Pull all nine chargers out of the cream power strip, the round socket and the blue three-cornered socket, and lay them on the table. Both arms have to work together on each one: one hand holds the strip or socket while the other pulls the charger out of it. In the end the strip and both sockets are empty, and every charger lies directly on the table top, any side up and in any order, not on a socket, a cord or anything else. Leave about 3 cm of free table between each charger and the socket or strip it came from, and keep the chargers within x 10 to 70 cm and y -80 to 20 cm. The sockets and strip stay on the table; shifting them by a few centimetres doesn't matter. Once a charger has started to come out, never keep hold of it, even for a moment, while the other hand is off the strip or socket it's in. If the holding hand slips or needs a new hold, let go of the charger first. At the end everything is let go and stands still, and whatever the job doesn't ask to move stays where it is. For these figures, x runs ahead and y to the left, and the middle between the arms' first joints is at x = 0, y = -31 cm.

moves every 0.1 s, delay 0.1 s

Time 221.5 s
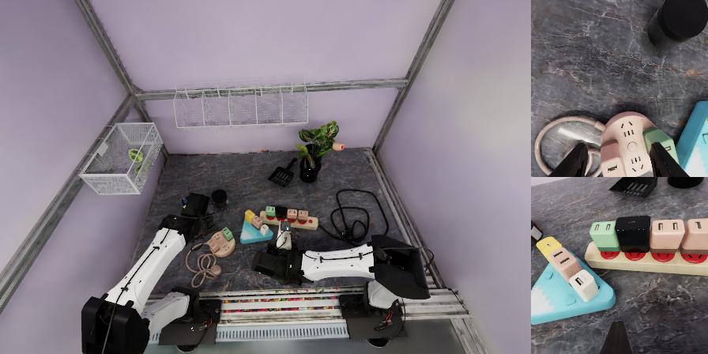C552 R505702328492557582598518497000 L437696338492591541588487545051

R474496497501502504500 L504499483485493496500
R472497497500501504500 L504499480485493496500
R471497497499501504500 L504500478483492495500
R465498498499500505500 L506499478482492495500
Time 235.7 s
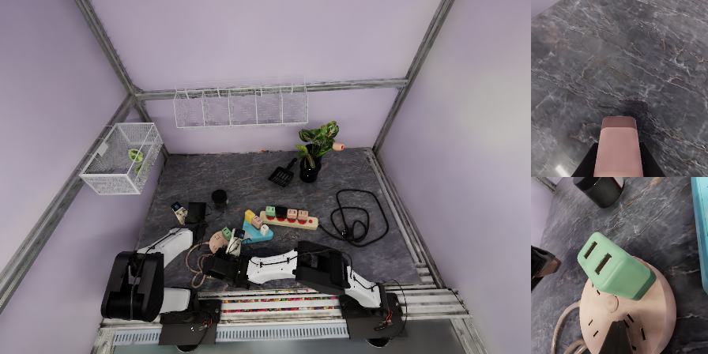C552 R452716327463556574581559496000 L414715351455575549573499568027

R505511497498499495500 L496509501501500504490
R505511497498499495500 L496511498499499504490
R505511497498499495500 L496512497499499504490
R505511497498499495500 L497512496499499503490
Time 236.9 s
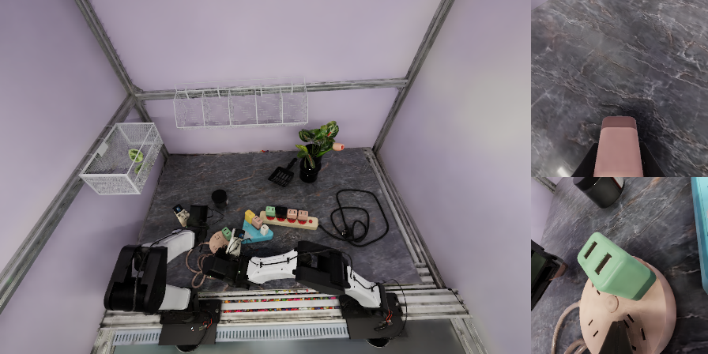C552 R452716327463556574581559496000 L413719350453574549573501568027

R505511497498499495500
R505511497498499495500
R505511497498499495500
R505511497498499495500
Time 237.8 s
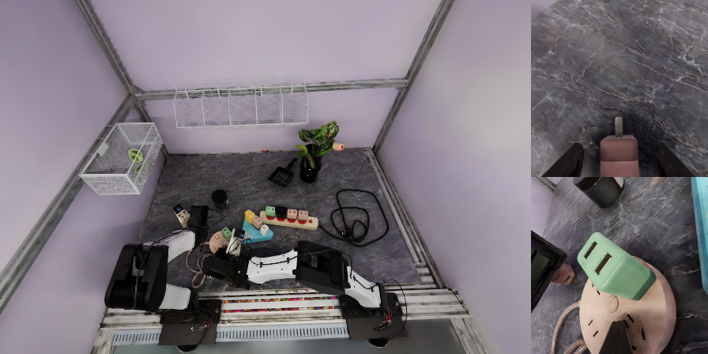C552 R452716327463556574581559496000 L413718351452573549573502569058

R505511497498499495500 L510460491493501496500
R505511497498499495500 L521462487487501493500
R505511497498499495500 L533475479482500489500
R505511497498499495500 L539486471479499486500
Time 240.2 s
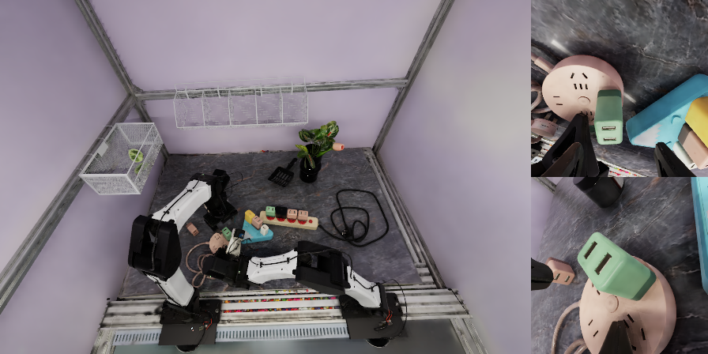C552 R452716327463556574581559496000 L456703341515598487573498568058

R505511497498499495500 L502513492495499497500
R505511497498499495500 L502514492495499497500
R505511497498499495500 L502514493495498497500
R505511497498499495500 L502514493495498497500
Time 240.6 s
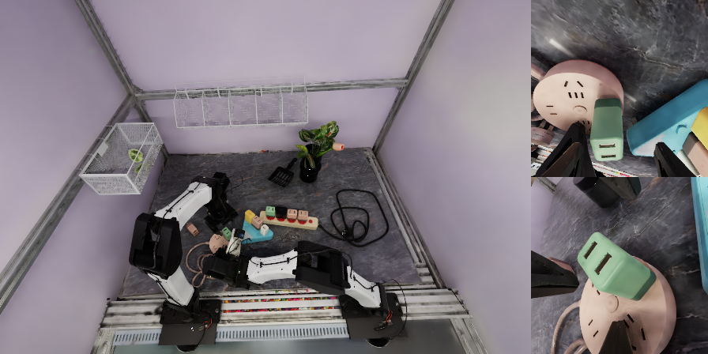C552 R452716327463556574581559496000 L456707341516598486574498568058

R505511497498499495500 L502513493495498497500
R505511497498499495500 L502512493495498497500
R505511497498499495500 L502510493495498497500
R505511497498499495500 L501509491495498497500
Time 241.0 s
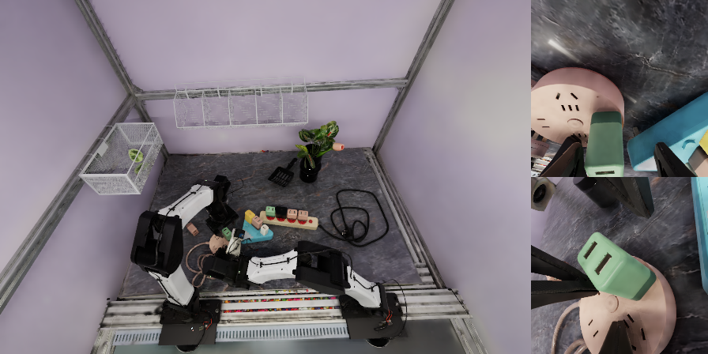C552 R452716327463556574581559496000 L456711341516598486574498567058

R505511497498499495500 L501508489494498497500
R505511497498499495500 L500508488493498498500
R505511497498499495500 L500506489493498498500
R505511497498499495500 L500503489493498498500
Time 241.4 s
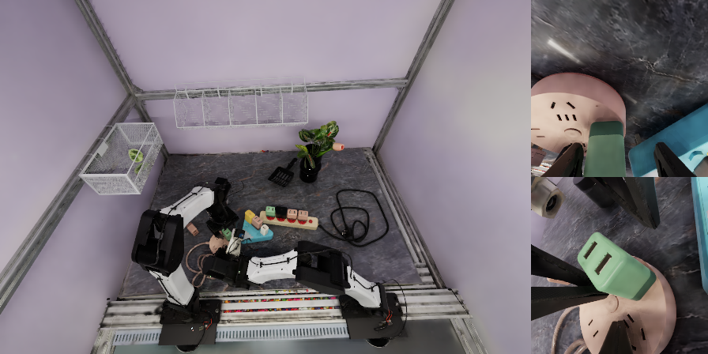C552 R452716327463556574581559496000 L456714341516598486574498567058

R505511497498499495500 L501501489494498497500
R505511497498499495500 L501500490494498497500
R505511497498499495500 L501500490494498497500
R505511497498499495500 L501499490494498498500
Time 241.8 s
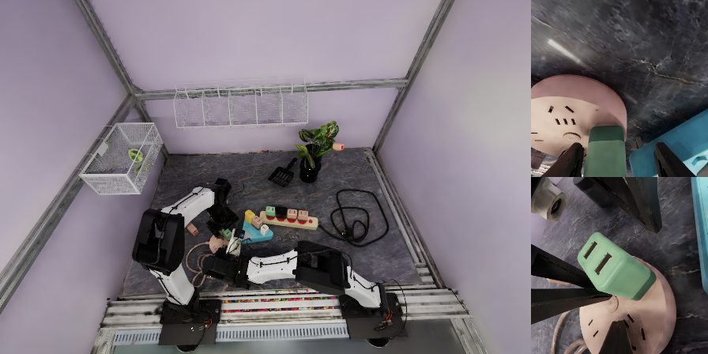C552 R452716327463556574581559496000 L456715340516598485574498568058

R505511497498499495500 L500499490494498498500
R505511497498499495500 L500499491495499499500
R505511497498499495500 L499499493496499499500
R505511497498499495500 L500499495
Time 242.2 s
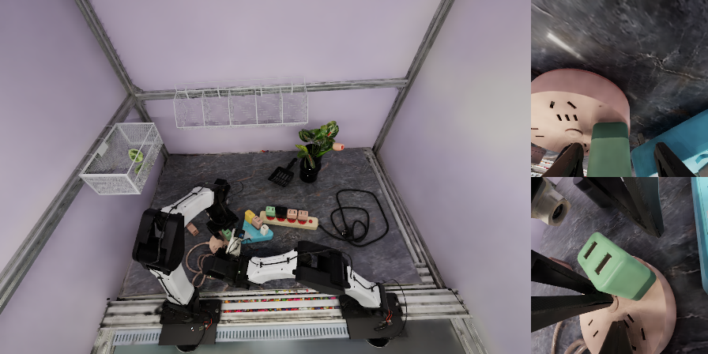C552 R452716327463556574581559496000 L457715339518597482573499568058

R505511497498499495500 L500500497
R505511497498499495500
R505511497498499495500
R505511497498499495500
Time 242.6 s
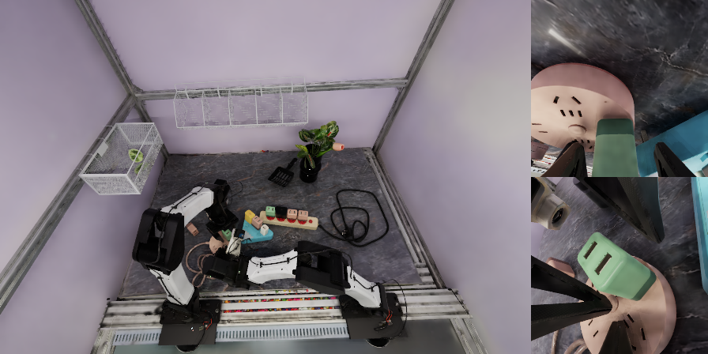C552 R452716327463556574581559496000 L457715338519596480573500569058

R512524493495498490500 L499500501500500501460
R518538489493496486500 L498500501500500501460
R522547486491495482500 L498500501500500501461
R523547486491495482500 L499500502501500500474
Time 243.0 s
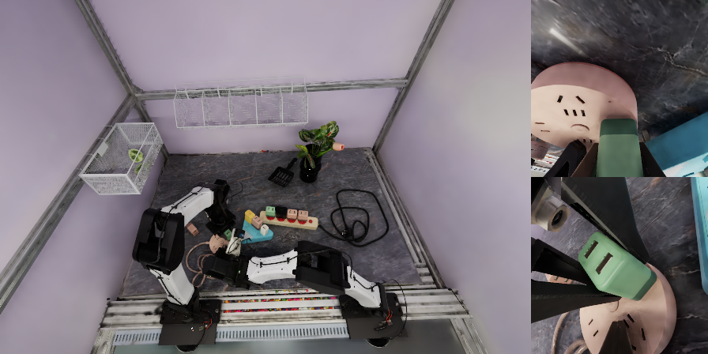C552 R452716327463556574581559496000 L456715337518596480573501569027

R523547486490495482500 L499500502501500500474
R523547486490495482500 L502485501501500498474
R523547486490495482500 L505471499501499496490
R523547486490495482500 L506465498501499495490
R523547486490495482500 L506455498502499495490
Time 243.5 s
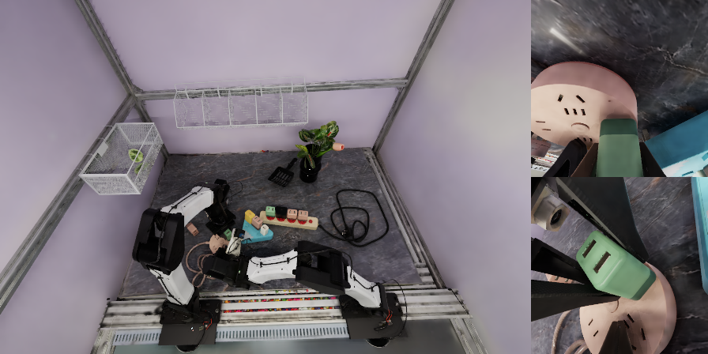C552 R452716327462556574581559496000 L456714338518596479572501569027

R523548485490495481500 L507446498502500495490
R523548484490495481500 L507448497502500495490
R519540486492496484500 L505464496502500496490
R516533488494496487500 L501485492
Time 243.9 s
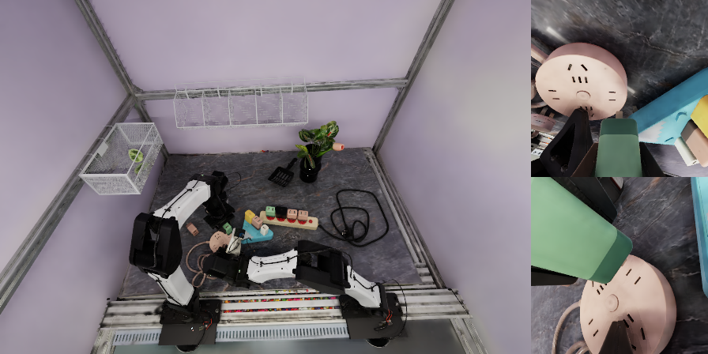C552 R452716328462556574581559496000 L457703339521596482572497569027

R513529490495497488500 L501493495
R512525491495497490500 L501494499
R510522492496497491500 L501494500
R509520492496498492500 L501495500501500499490
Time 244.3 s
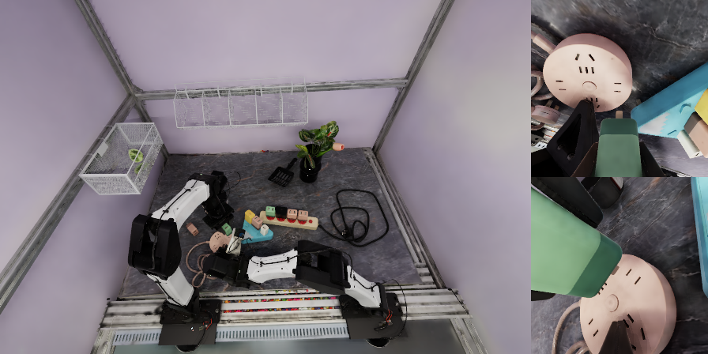C552 R452716328462556574581559496000 L457702337521596480572499569027

R507518493497498493500 L501495500
R506516494497498494500 L501495501
R505513494498498494500 L501495501
R504511495498499495500 L501496501
R504511495498499495500 L501496502
R504511495498499495500 L500496502
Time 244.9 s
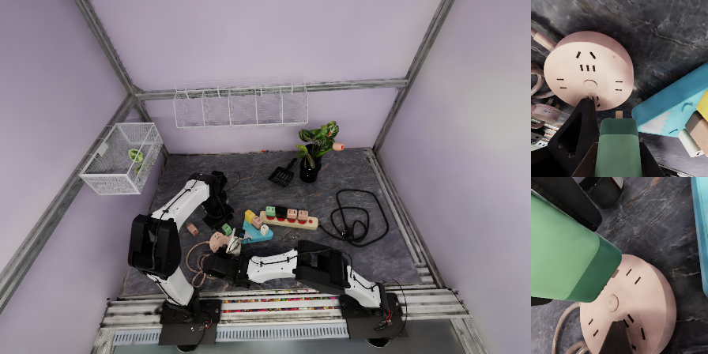C552 R452716328462556574581559496000 L457702337521595479572499569027

R504511495498499495500 L500496502
R504511495498499495500 L500496502
R504511495498499495500 L500497501
R504511495498499495500
R504511495498499495500
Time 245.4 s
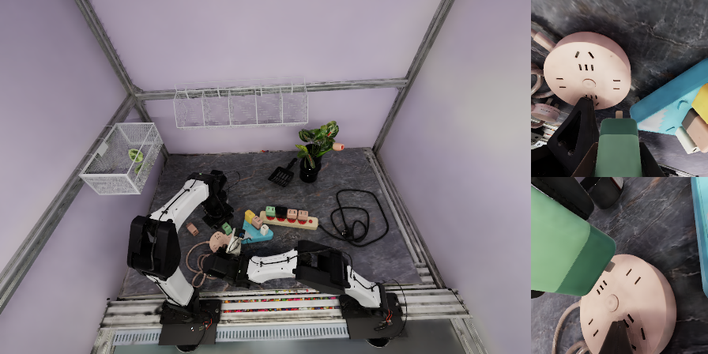C552 R452716328462556574581559496000 L457701337522596480572498569027

R504511495498499495500
R504511495498499495500
R504511495498499495500
R504511495498499495500
R504511495498499495500
R504511495498499495500
R500487499500500502500 L491487500507502502490
R495463502502501509500 L482473500515504503490
R495452502503501511500 L468474500518505505490
R494441501503500513500 L458484499517506506490
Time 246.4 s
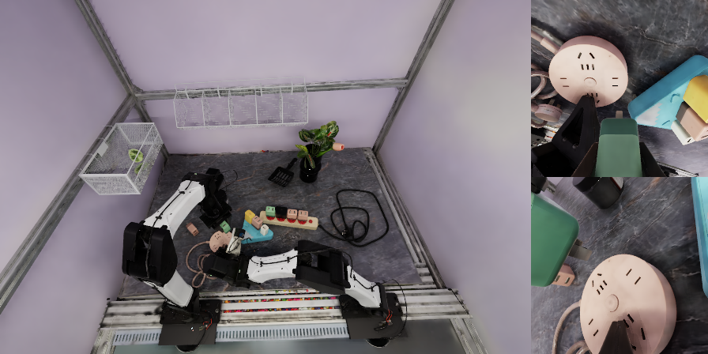C552 R452716328462557573581559496000 L455695338522597489573490568027

R493435501503501513500 L459501498511506507490
R491432502504501514500 L458512500510508508490
R490433503504501514500 L458513504513509509490
R489438503504501514500 L465510507513509508490
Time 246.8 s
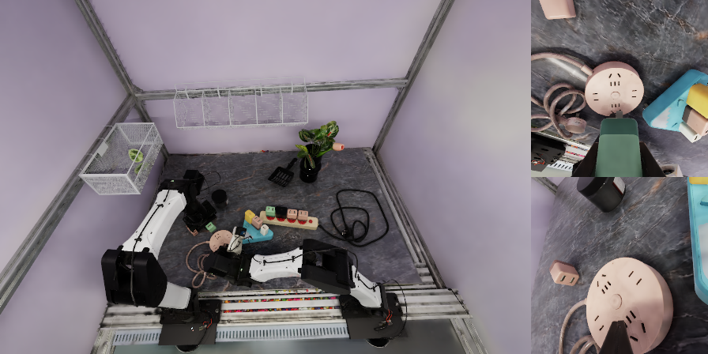C552 R453713327462557573580559496000 L442692336518598501575485564027

R488439502503500515500 L463508509516510509490
R487437501503500516500 L462509510517511510490
R495429503502495514500 L458512508518511512490
R504423505501491513500 L458510509520512513490
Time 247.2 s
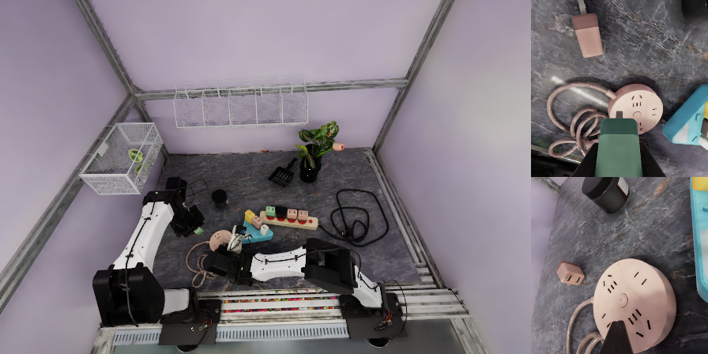C552 R453710327460558571580560496000 L430694335512598513580482558027

R504429505501493512500 L471507511515511511490
R510438508501491509500 L473506513515511511490
R515451507501488505500 L472508514516512512490
R524463507500485500500 L469511511516511512490
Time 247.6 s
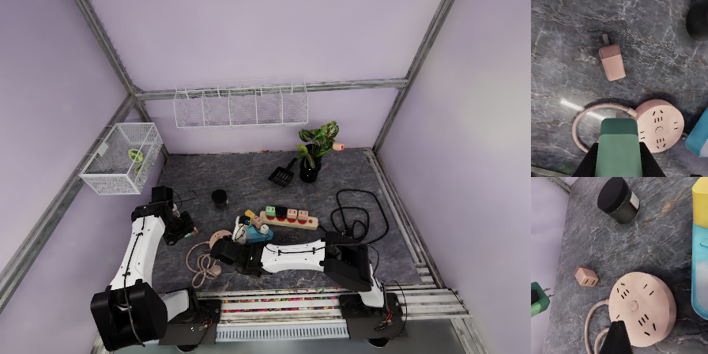C552 R458701329454559566579561500000 L421696334506597525586482548027

R525462509500484499500 L469510511517512513490
R521462508500483499500 L472509514517514513490
R518466505500482497500 L474510514517514513490
R515469504500481496500 L478510515516515512490
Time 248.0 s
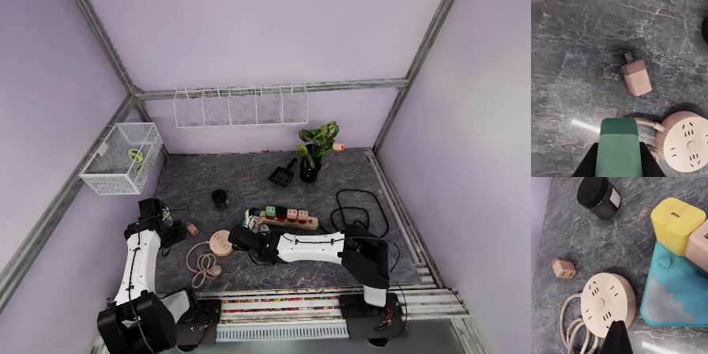C552 R470702333453569555585552507000 L412700332498594535591486540027

R513470504500480496500 L480509516516515511490
R510468504500480496500 L482508516515515510490
R509464505500479497500 L483508515515515510490
R506461504501479497500 L485507515515515509490
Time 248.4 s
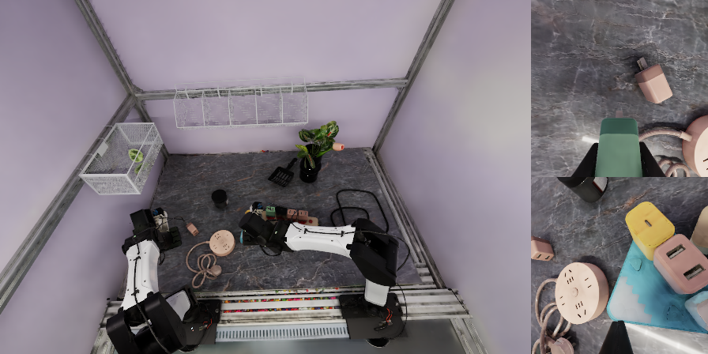C552 R478705335455579541589541518000 L407704331496590544595490529027

R504456506501479499500 L486507515514515509490
R502454506502479499500 L487506515514515509490
R503457505502479499500 L488506515514515509490
R504460505502480498500 L489508514514514508490
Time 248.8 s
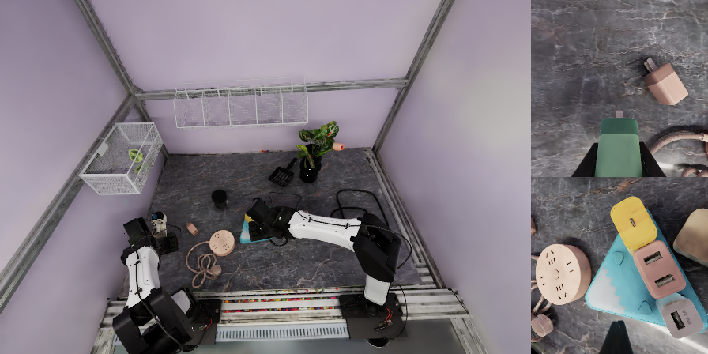C552 R484704336457586527589534532000 L403708331496586551598493518027

R505465505502480497500 L489509514513514507490
R506469506502480496500 L491510514512513507490
R506474507502480495500 L492510514512513507490
R507477507502481495500 L493510513512512507490
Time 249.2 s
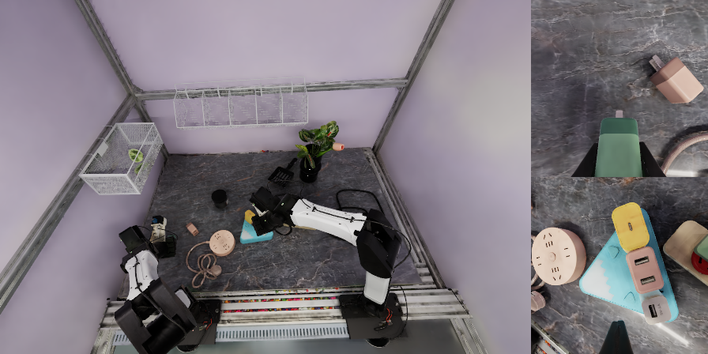C552 R488700338461591517584528546000 L401712331498582557600496508027

R507478507502481495500 L493511512511511507490
R505477507503483497500 L495512510508508505490
R503477508503484498500 L497511509506506504490
R501478507504487500500 L497509508505504503490
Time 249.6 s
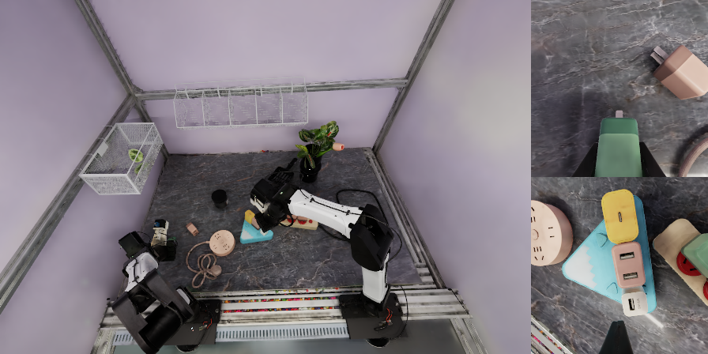C552 R493700340468595507578522558000 L400717331501580560600498501027

R498480507504489501500 L498505508505503503490
R496482507505491502500 L498503507505502502490
R494483508505493503500 L499501507505502502490
R493484509506494504500 L499501506504501501490
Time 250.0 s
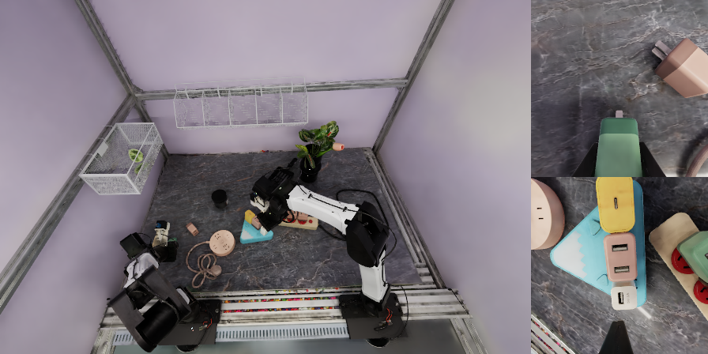C552 R496701340473596501574520565000 L400719331501580560600500499027

R492484510506494504500 L500501506504501500490
R491481510507495505500 L500501506504501501490
R490479510507497506500 L500501506504501500490
R489476509507498507500 L500501506504501500490
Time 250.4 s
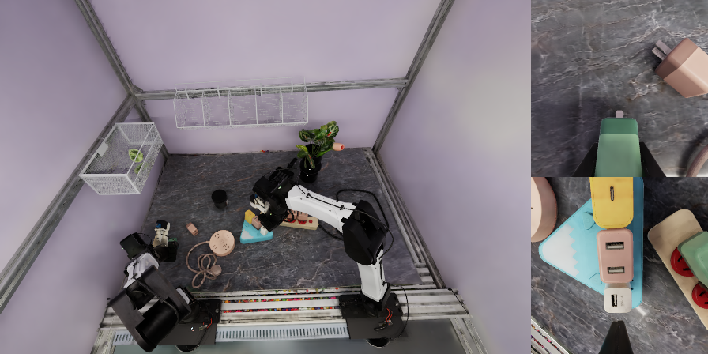C552 R497704341475597499571519568000 L400719331501580560600500499027

R488476509507499507500 L499500506503501501490
R488476509506499507500 L499499505503501501490
R489476509506499507500 L499499503
R490477508506500506500
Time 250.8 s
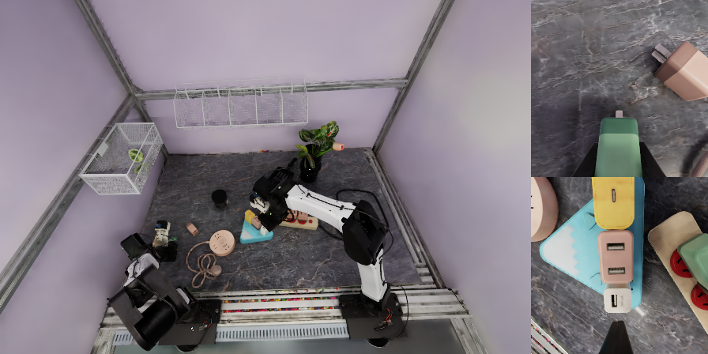C552 R496703341474597500570519569000 L400719332501578563600500499027

R493483505505500505500
R495487503504500503500
R497488502503500503500
R498490502502500502500
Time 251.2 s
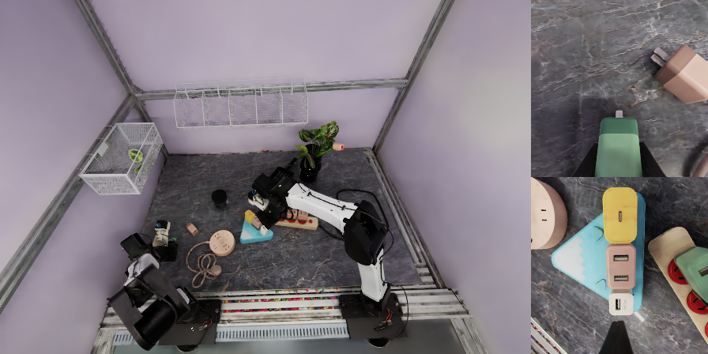C552 R495700343471596502569519570000 L400719333501577563600500498027

R499493502
R499497501
hold
R501502499
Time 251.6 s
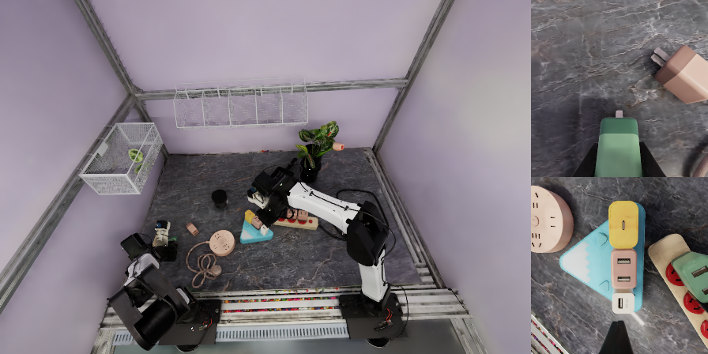C552 R494698343469595504569519570000 L400719333501577563600500498027

R501502499
R501502500
R501502500
R501502500
R501502499
R501502499
R501502499
hold
R501502500500500499540 L499496501500500500525
R501502500500500499540 L498491502501500501525
R501502500500500499530 L499477500500499501522
R501501500500500500505 L500464498
L509456500499499501500
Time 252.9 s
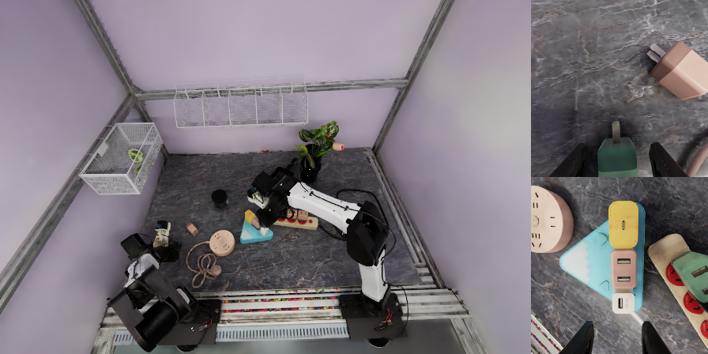C552 R494698343469595504569519570042 L400717332502578563600500498050

L521459499497498499500
L522476496495498497500
L528487495494496495500
L531492497494494494500
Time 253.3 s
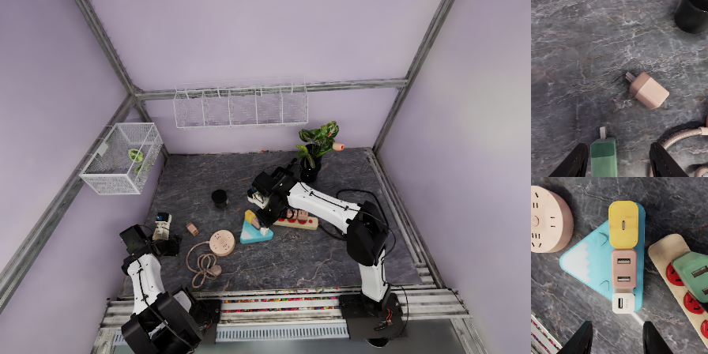C552 R494698343469595504569519570043 L406706333502577564600501495051

L534489501496495496500
L535488504496494495500
L533489505495492493500
L530490507495492493500
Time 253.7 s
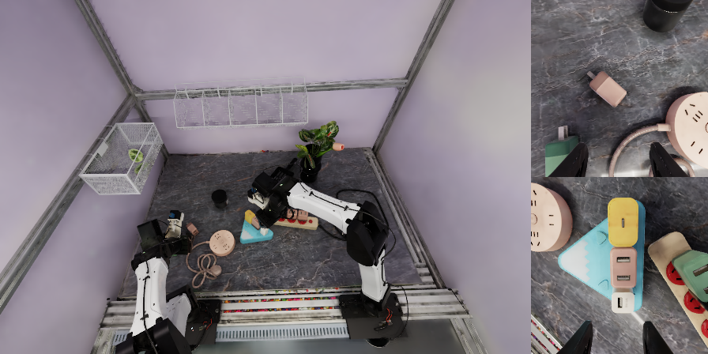C552 R494698343470595504569519570043 L420704333509580560600495492051

L529486509497492492500
L530484510497492492500
L527484510498493492500
L529484510498493491500
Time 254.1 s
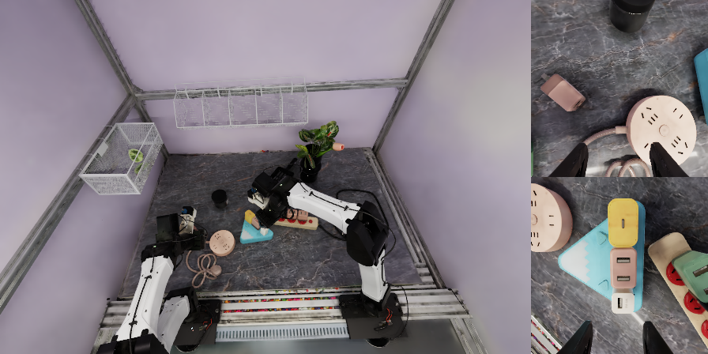C552 R494698343470595504569519570043 L433702335517582555599486491051

L532485509498493490500
L525486509499494492500
L526485509498494491500
L527484510498494490500
